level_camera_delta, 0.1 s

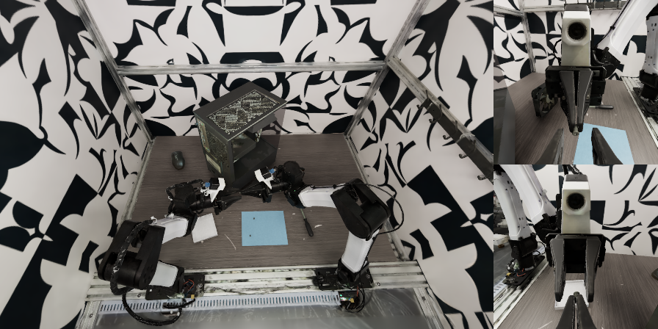R 1 677 378, -97 1 -25, -25 0 97, 3. L -29 680 369, 97 2 24, 24 -2 -97, 29. Camera 887, 1 80 60, 100 -1 0

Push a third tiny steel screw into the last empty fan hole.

R500500500500500500497 L501497502502499500501
